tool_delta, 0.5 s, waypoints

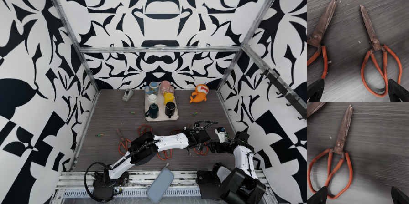R 411 837 315, -22 86 46, 97 14 19, 92. L 270 831 339, 33 86 40, 89 -13 -44, 94. Camera 901, 1 78 63, 100 -1 0

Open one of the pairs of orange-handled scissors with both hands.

R500500500500500500461 L499502502500500500460
